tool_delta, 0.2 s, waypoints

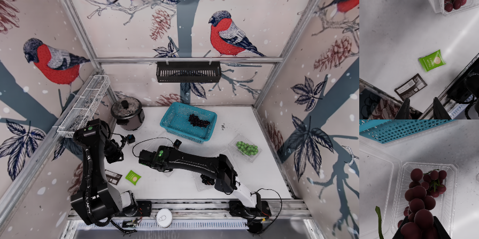R -59 744 350, 10 82 56, 82 25 -51, 25. L -300 679 322, 14 99 9, 58 0 -81, 26. Camera 880, 0 77 64, 100 0 0

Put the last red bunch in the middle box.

R512505509497512498493 L500500500500500500501
